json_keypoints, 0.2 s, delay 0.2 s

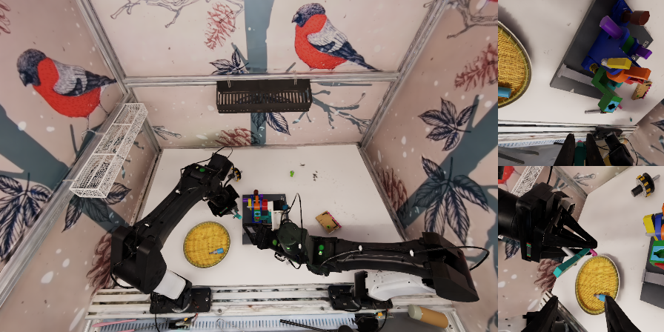R 176 61 216, 59 74 -34, 31 -59 -75, 41. L 252 119 189, 2 -40 -92, 51 -78 35, 12. Camera -119 63 883, 64 0 -77, -2 -100 -1
{"right": {"points": [106.1, -26.9, 257.3, 167.0, 79.3, 238.9, 185.6, 43.4, 193.7]}, "left": {"points": [249.2, 166.7, 298.6, 259.7, 106.2, 194.3, 243.6, 130.9, 183.1]}}

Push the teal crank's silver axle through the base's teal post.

{"right": {"points": [115.1, -32.9, 255.2, 165.6, 79.8, 246.5, 203.5, 44.0, 215.3]}, "left": {"points": [255.6, 172.2, 284.3, 248.7, 116.1, 178.0, 234.4, 129.4, 173.8]}}
